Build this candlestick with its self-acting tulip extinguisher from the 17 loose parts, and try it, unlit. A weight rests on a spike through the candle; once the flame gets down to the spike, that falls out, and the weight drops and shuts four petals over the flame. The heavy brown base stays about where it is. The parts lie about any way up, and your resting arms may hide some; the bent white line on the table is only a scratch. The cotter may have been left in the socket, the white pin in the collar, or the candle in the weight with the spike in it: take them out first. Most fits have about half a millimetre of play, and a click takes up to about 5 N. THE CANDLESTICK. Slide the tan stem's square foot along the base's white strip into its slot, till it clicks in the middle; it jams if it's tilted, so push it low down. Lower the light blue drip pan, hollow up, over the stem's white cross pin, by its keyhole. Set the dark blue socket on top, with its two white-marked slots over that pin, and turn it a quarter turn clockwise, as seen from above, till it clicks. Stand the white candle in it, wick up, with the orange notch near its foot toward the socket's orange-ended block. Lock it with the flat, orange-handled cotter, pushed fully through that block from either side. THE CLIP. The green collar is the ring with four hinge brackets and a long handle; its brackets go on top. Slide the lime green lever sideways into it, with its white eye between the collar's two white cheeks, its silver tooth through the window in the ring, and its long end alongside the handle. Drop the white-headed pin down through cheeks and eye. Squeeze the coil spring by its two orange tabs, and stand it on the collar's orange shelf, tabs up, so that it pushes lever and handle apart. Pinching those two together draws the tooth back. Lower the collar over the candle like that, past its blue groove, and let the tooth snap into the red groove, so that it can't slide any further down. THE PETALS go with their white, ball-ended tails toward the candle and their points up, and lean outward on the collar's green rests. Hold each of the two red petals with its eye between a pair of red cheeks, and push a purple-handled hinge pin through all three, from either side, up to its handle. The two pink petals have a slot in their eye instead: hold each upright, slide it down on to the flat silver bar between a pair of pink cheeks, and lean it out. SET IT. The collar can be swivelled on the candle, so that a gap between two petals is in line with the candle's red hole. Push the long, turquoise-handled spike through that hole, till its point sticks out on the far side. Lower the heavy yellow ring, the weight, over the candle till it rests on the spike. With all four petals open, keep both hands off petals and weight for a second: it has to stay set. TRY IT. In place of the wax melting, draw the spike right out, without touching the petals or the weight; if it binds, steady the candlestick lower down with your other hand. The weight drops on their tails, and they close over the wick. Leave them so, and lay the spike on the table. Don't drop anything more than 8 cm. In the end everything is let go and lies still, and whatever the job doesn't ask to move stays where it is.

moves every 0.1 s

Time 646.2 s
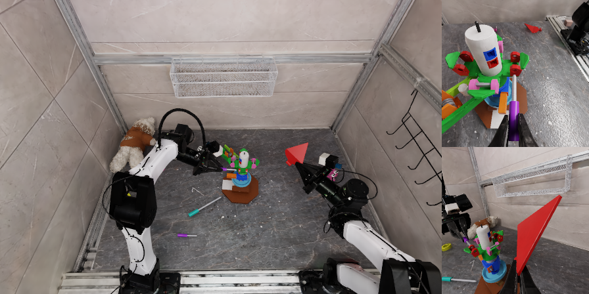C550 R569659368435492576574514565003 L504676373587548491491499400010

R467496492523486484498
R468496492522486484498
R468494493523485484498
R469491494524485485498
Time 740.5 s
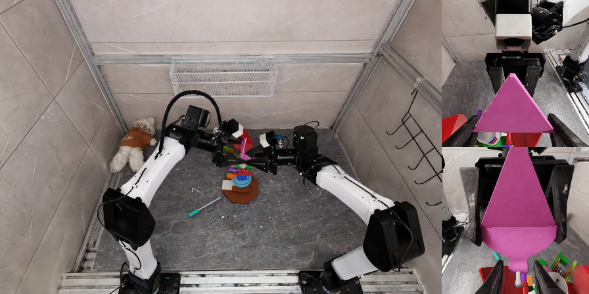C550 R523651367402516508508499600034 L522643367594535494492504400075

hold
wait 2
R509499500
R517498499
R527497496
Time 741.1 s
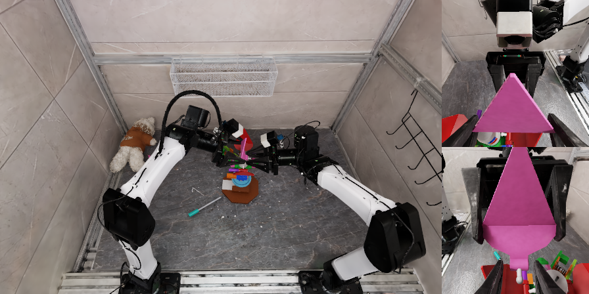C550 R525651367402517509509500600034 L522643367594535494493504400075

R533496494
R521501479497500503500
R506508464494500506500
R496511458493501508500
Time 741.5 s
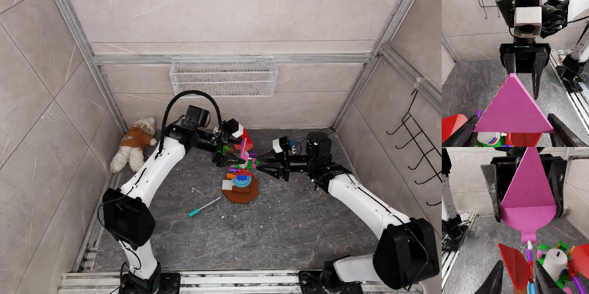C550 R532653360402515510511504599034 L522643367594535494493504400075

R489504461495503509505 L491502505499498505490
R487499468496507510505 L481502510498496509490
R488499472496509510500 L474501514497495512490
R488504480496514510500 L467508519497494517490
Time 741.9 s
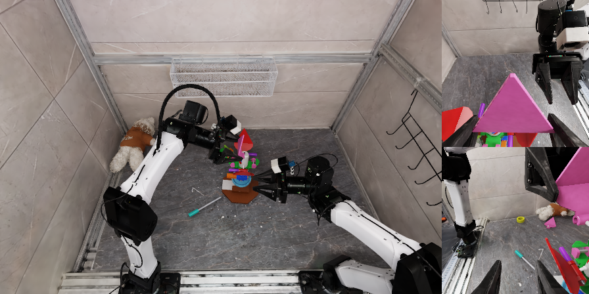C550 R528657344401509511512511599038 L518641370591540496495502400075

R488508488495520510500 L463517520496493522490
R491510502496523509505 L476532520497497523490
R496508515497525507505 L488544518498501522490
R500503524499524506500 L496546514498503519490
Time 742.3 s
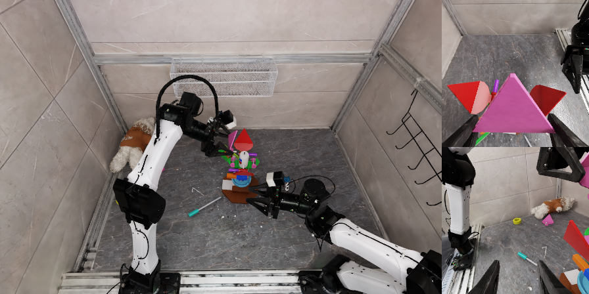C550 R524662339403506524524517595042 L512646377584554500500500400075

R501502523499522505500 L502544510500504515490
R501503520499519505500 L506534506502504511490
R501505518499517504500 L508525505504504508490
R502506516499515503500 L508523507503503506490
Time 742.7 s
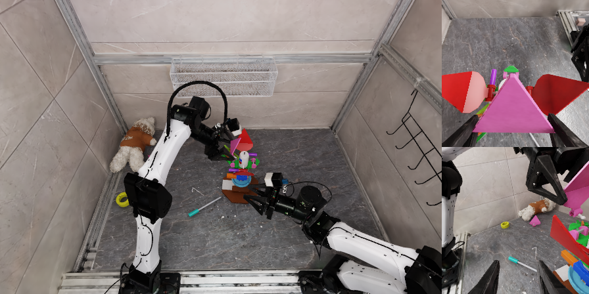C550 R523665343409505541541520589042 L514657379577564496496499400075

R502505514500513503500 L507523509503503505490
R502502512500510503500 L505521509502502504490
R501504511500510502500 L503515507502501504490
R500505511500510502500 L501510504502501503490
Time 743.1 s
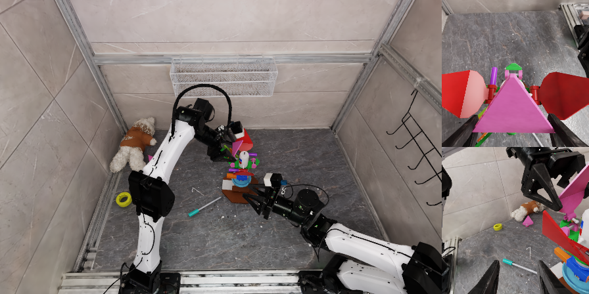C550 R523666345413504548548521585042 L516661381575566496495500400075

R500507510499511502500 L500508503
R500508511499512502500 L500507503
R501507511499512503500 L500507503
R502504511500510503500 L500507503
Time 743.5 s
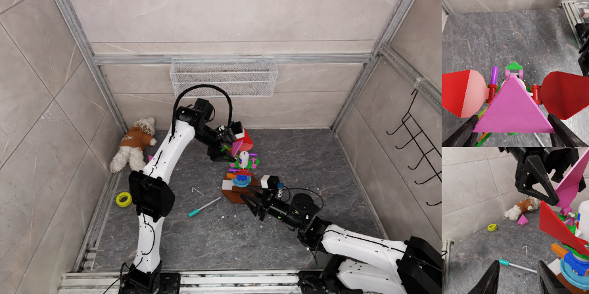C550 R522669346417506555555522581042 L516661381575566496495500400075

R503501510500508503500 L500507502
R503498508501506503500 L501505502
R501497505501504503500 L501502501
R501499504501502502500
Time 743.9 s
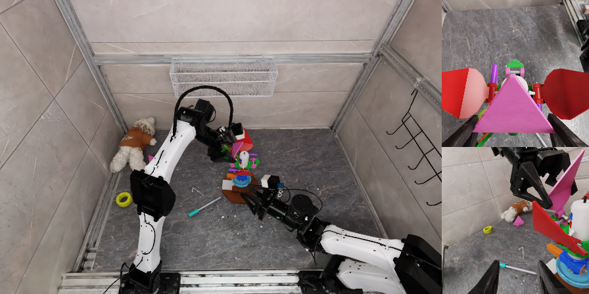C550 R523669347419505559558522578042 L516663382574567496494501400075

R501500504
R501500503
R501499503
R501499502
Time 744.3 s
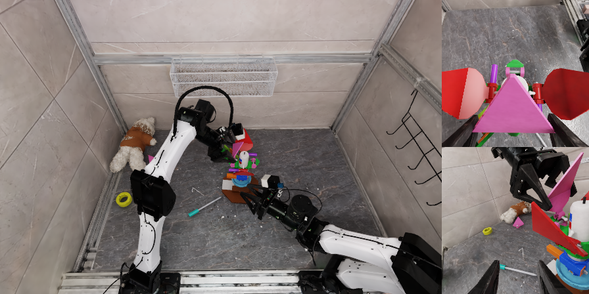C550 R522669348419503559558523578042 L516663382574568496494501400075

hold
hold
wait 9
L499502500
L499505501499500499490
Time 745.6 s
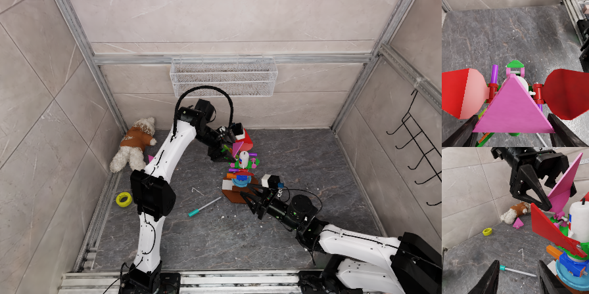C550 R522669348419503559558523578042 L516663382574567496494501400075

L499507501
L498510500
L498511500
L498507500
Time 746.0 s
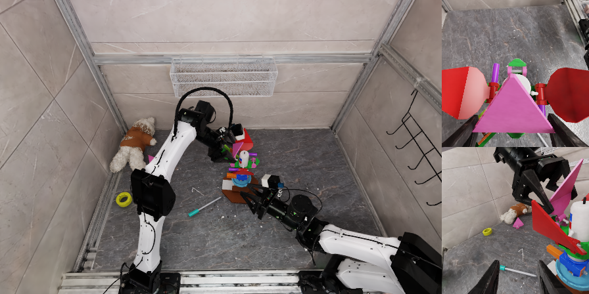C550 R522669348419503559558523578042 L516665383574567496494502400075

L498506497
L498506496
L498506495
L498507495
